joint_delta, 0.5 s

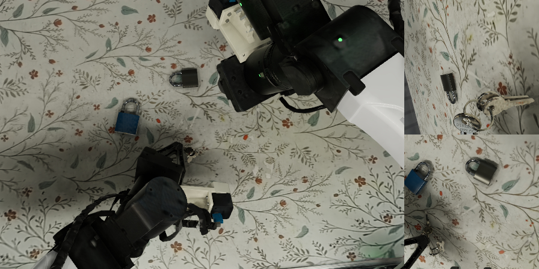R joints 30 103 94 -62 -13 9, 331 -66 167, 14 36 -92, 42 -87 -27, 18. L joints -57 86 35 10 -21 67, 254 21 70, 68 -39 -62, -58 23 -78, 5. Camera 164 8 760, 16 -4 -99, -9 -100 3

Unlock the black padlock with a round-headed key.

R606494528474510527499 L587463386780623667496
